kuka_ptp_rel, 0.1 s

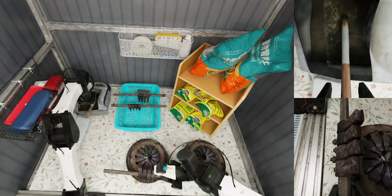R joints 50 55 29 -21 -27 -27, 104 -50 120, 1 75 -66, 100 -2 -1, 16. L joints 8 126 117 -66 -7 3, 484 390 126, 24 14 -96, 11 -99 -12, 35. Camera -47 17 871, 62 2 -78, 6 -100 2

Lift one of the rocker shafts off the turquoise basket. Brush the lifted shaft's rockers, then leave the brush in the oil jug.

R: PTP_REL {A1 -0.43, A2 0.86, A3 -0.16, A4 0.90, A5 -0.28, A6 -0.37}
R: GRIP(0.0)
L: PTP_REL {A1 0.01, A2 -0.13, A3 -0.30, A4 0.15, A5 0.00, A6 0.01}
L: GRIP(36.2)
